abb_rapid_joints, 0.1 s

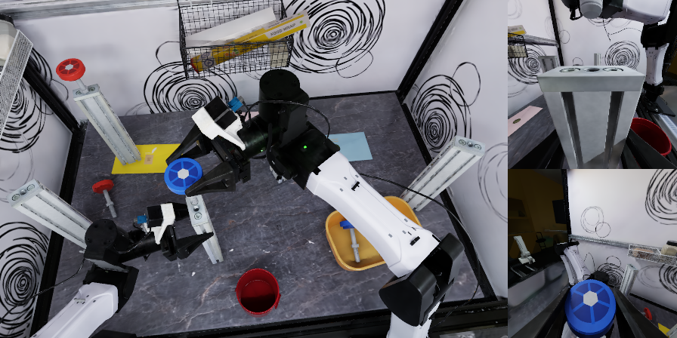R joints 39 112 113 1 -84 2, 247 114 447, -55 84 0, 84 54 2, 58. L joints -9 67 19 50 64 -2, 250 117 239, 31 -95 2, -95 -31 -1, 61. Camera 15 4 865, 50 1 -87, -1 -100 -1
T_ROB_R: MoveAbsJ [39.5,112.0,113.3,1.5,-83.9,1.5], vmax, fine, tool0;
T_ROB_R: g_MoveTo 57.7;
T_ROB_L: MoveAbsJ [-8.8,66.9,18.7,50.4,63.7,-1.7], vmax, fine, tool0;
T_ROB_L: g_MoveTo 60.6;

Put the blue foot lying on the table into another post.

T_ROB_R: MoveAbsJ [39.6,113.6,113.0,1.6,-85.7,0.8], vmax, fine, tool0;
T_ROB_R: g_MoveTo 39.3;
T_ROB_L: MoveAbsJ [-8.9,67.7,18.2,51.5,63.9,-1.9], vmax, fine, tool0;
T_ROB_L: g_MoveTo 39.1;
